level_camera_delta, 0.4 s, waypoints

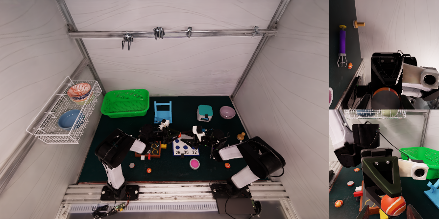R 104 689 382, -97 -1 22, 22 0 97, 45. L 73 695 395, 100 0 9, 0 -100 0, 31. Camera 874, -1 76 65, 100 1 0

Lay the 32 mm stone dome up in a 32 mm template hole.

R492503508499504499502 L500500500500500500496
